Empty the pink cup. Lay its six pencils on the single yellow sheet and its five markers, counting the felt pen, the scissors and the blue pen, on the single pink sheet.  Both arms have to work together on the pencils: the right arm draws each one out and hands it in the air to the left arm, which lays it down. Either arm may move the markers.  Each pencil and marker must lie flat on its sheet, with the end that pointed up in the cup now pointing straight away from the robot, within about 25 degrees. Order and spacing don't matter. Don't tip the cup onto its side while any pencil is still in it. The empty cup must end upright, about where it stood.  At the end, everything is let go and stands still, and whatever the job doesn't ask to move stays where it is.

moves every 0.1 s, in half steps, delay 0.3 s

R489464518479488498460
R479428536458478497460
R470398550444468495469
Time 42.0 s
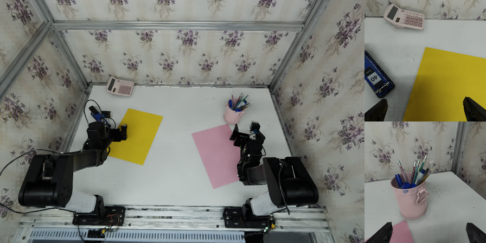C556 R574688366521512597597505478089 L419699376508549587600493494089

R462422546424462492489
R462508536397456490494
R466550528386454491500
R476562525388452491500
R482570519395452494500
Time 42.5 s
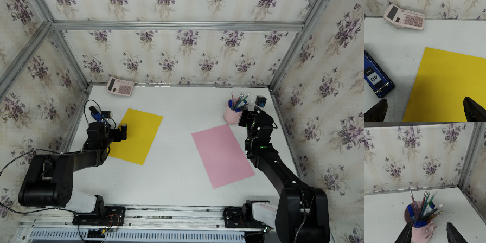C556 R571662378511522597599501489040 L419699376508549587600493494089

R486580511401452494500
R488578507406452495500
R486560488430464497500
R485542466454476499500
R483530450471486502500
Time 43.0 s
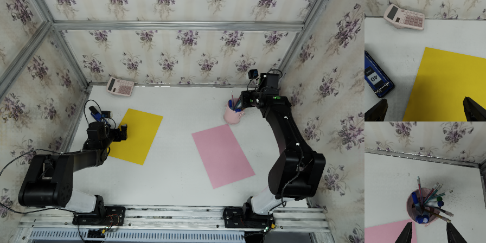C556 R571664393493570571599496514040 L419699376508549587600493494089

R486510465485490504500
R490500480492492503500
R492496489497494502500
R492494493
R496490498
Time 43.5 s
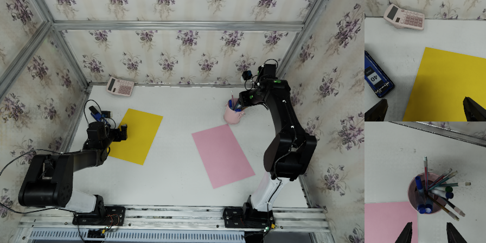C556 R570671391488585551597499525040 L419699376508549587600493494089

R498490501
R500490503
R500490503
R501492502
R501496502
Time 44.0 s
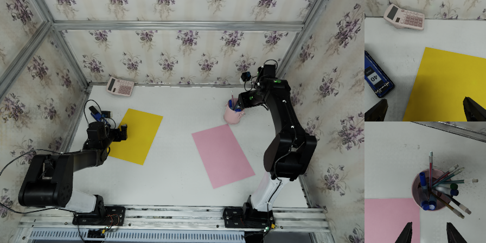C556 R569672390485586548596501527040 L419699376508549587600493494089

hold
hold
hold
hold
hold
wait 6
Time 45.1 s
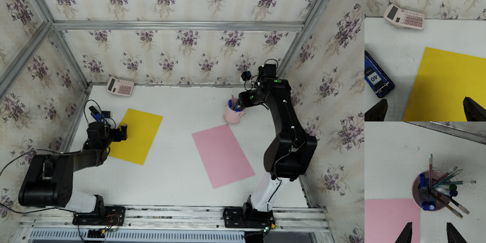C556 R569671390486586549596501527040 L419699376508549587600493494089

R536500511499498518488
R569498518498498534488
R592498526495496544493
R589518526489492546500
R534538509484486535500
R488542494484482525500
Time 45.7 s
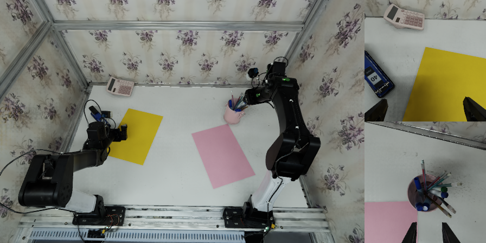C556 R577666392480582554597507525029 L419699376508549587600493494089

R464536485485484516500
R467526490488488511500
R478526494490492510500
R482526496490492507500
R486524498492494506500
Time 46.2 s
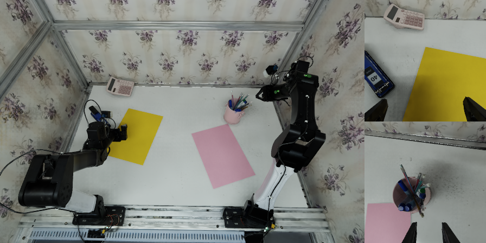C556 R588667395468579552594521526029 L419699376508549587600493494089

R492522499492496503500
R496514498
hold
hold
R501496502
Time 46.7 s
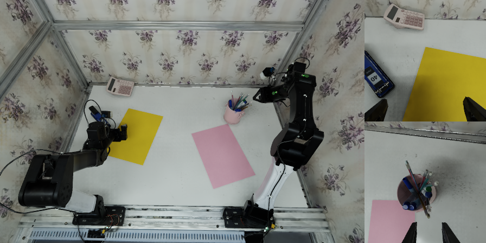C556 R585670394464580548593525528029 L419699376508549587600493494089

R502498503
hold
hold
hold
hold
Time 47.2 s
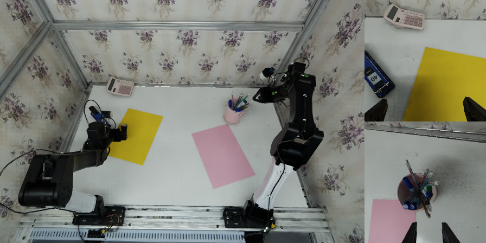C556 R585670394464580548592525529029 L419699376508549587600493494089

R498518507501498504508
R492532513500496507508
R486546518500496507500
R483556520499498506495
R482550519500498503495
R484538519
R492524516
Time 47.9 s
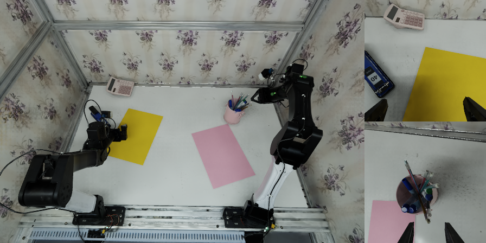C556 R584674396461579547592527530035 L419699376508549587600493494089

R496518511
R498514507
R498512504
R498512501
R498512501
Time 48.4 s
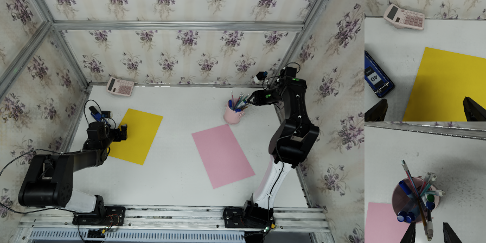C556 R582679398460579547591527531032 L419699376508549587600493494089

R497510500
R498504501
hold
hold
hold
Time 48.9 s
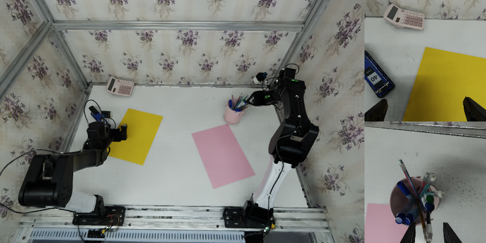C556 R582680398460579547591528531032 L419699376508549587600493494089

hold
R500500500500500500468
R499500498500500500468
R500500500500500500487
hold
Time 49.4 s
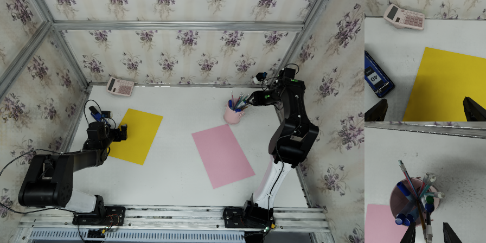C556 R582680398460579547591528530023 L419699376508549587600493494089

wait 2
R502486496
R504472492
R508454487
R512438483
R522422479
R525416474
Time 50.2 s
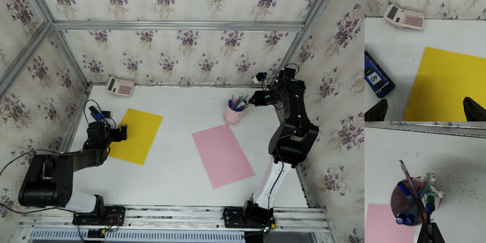C556 R582679398460579547591528530004 L419699376508549587600493494089

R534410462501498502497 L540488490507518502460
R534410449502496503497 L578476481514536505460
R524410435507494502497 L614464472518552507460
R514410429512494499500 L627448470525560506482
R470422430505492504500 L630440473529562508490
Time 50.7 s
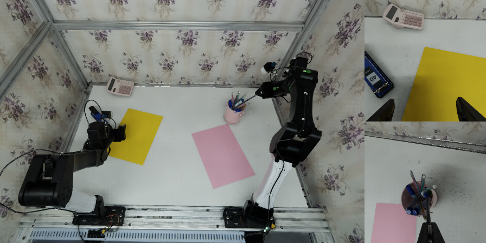C556 R586663397461577551592526531002 L421699375510549586599493492061

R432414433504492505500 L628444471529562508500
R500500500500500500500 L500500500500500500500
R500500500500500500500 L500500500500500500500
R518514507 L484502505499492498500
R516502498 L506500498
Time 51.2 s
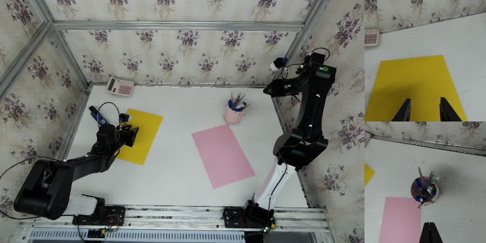C556 R586651389459575552590526534000 L444693370538542582591499458032

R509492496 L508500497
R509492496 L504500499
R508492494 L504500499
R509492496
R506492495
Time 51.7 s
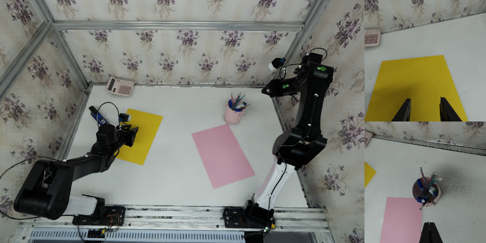C556 R586653390458575551590527533000 L442694370536542583592499461032

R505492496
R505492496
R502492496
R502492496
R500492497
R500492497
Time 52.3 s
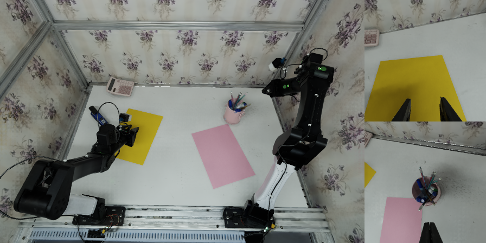C556 R586653390459575551590527533000 L442694370537542583592498460032

R484518482515510484530
R465544466526520468530
R454556459538526457521
R459526496558528447500
R477520522563530448500
R487534522556532455500
R503516530542526469500
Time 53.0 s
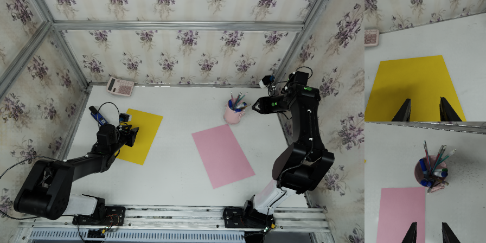C556 R578665376470579554594516528029 L442694370537542583592498460032

R516488538533520480500
R524466542527516490500
R517472530518512494500
R510484517510508497500
R507492512507506500500
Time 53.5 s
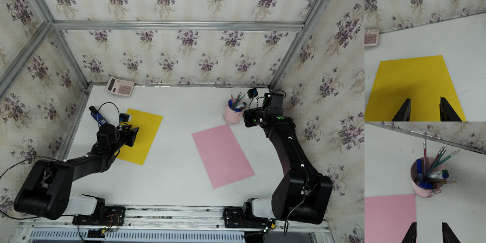C556 R572673374492570570597491521029 L442694370537542583592498460032

R504494509507504500500
R502498506
hold
hold
hold
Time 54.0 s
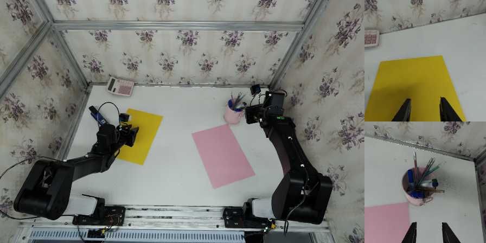C556 R575670378497565576598487515029 L442693370537542583592498460032

R498504497
R498502497
hold
hold
hold
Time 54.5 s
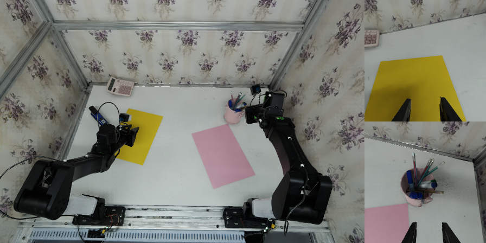C556 R575670378498564577598487514029 L442693370537542583592498460032

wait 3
R495514504497498502507
R493524508495496504507
R488534511494496505500
R486544515492496506496
R486552528494496505500
R488552537496496505500
R489552548
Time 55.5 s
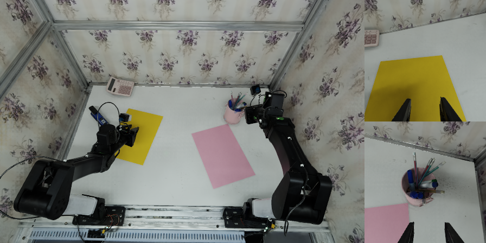C556 R574671378497564576598487515035 L442693370537542583592498460032

R490552557
R491546554
R492534549
R494514539
R495502534
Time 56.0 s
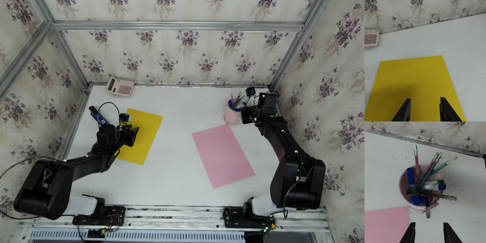C556 R573681384495567574598489516033 L442693370537542583592498460032

R498498527
R497496522
R497496520
R497498520
R497498520
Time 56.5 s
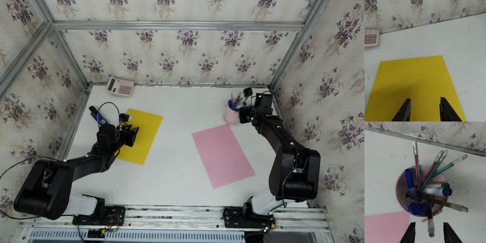C556 R573685387495567574598490516033 L442693370537542583592498460032

R496498515
R497498510
R498498504
hold
hold
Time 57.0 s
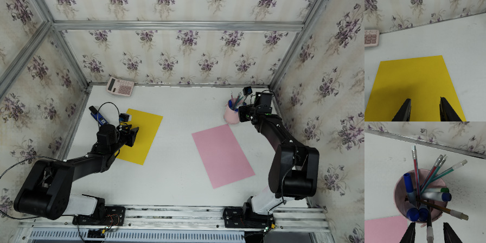C556 R572684389495566575598490516033 L442693370537542583592498460032

hold
hold
R500500500499500498467
R500500500499500498467
R500500500499500498487
R500504497
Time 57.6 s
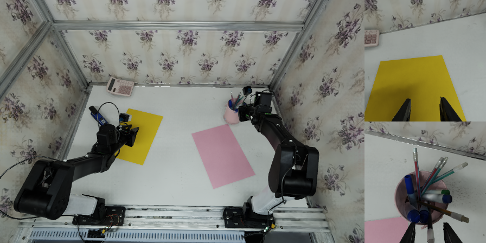C556 R572684390494566575598490517023 L442693370537542583592498460032

R500504497
R500504497
R500504497
R502504496
R502504496
R502502496
R503502498
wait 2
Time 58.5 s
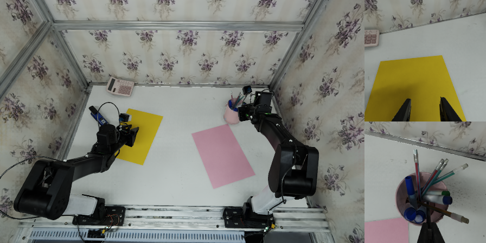C556 R572684390494566575598490517003 L442693370537542583592498460032

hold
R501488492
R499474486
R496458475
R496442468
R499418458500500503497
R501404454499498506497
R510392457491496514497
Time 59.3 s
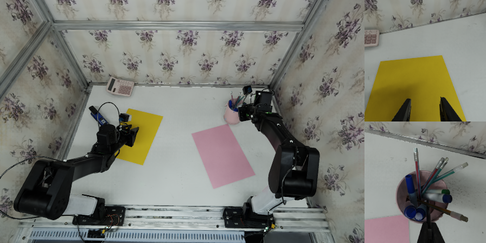C556 R572683389494568574598490517003 L442693370537542583592498460032

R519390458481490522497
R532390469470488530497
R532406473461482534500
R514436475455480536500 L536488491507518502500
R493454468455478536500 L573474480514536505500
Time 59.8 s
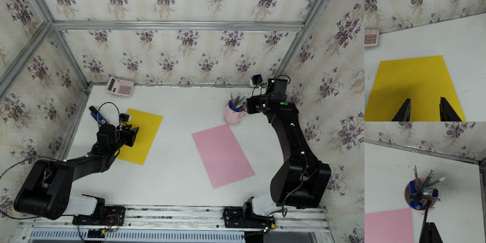C556 R575660385491568573598495517000 L442693370537542583592498460032

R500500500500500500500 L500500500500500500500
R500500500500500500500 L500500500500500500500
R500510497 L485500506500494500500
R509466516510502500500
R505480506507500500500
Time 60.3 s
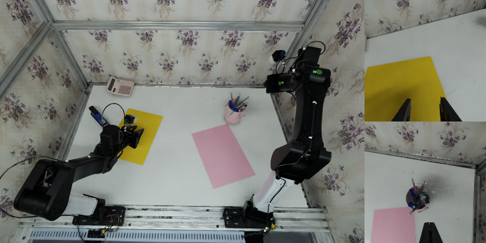C556 R583645387481574565598507520000 L448693369542541581589500454032

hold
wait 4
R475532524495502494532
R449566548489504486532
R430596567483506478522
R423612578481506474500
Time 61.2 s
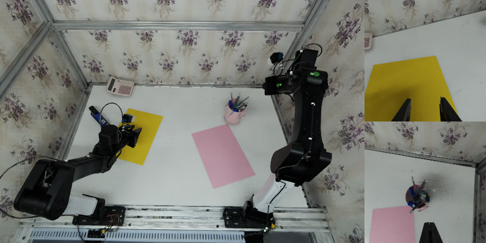C556 R583644388482573566598505520004 L446693369541541581590500456032

R444614575484512475500
R460604570486514475500
R467594562492514479500
R466586561494512479500
R479550546499510486500
